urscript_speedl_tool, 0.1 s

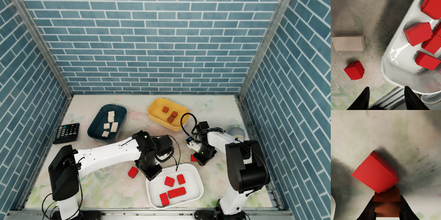R 192 881 395, 1 100 -2, 76 1 65, 30. L -65 784 299, 0 100 -1, 68 0 -73, 51. Camera 901, 0 77 64, 100 -1 0

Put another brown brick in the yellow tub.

speedl(in_tool([0.126, -0.003, -0.179, 0.01, 0.15, 0.74]), a=5) # right
rq_move(212) # right
speedl(in_tool([-0.036, -0.175, 0.034, 0.02, 0.06, -0.48]), a=5) # left
rq_move(107) # left
